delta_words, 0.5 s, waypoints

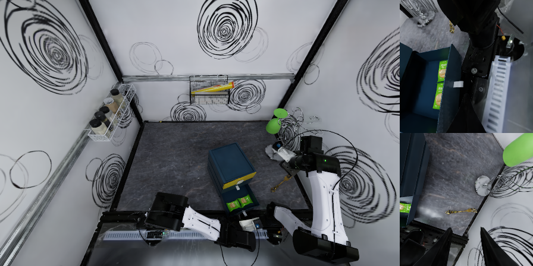R 429 625 333, 12 88 46, 76 -38 52, 50. L 223 822 115, 61 67 42, 32 27 -91, 0. Camera 893, 0 76 65, 100 0 0

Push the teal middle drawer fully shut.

R right 0 tipaway 0 open 1 L right 4 down 12 away 6 tipaway 1 ccw 1 tipright 1
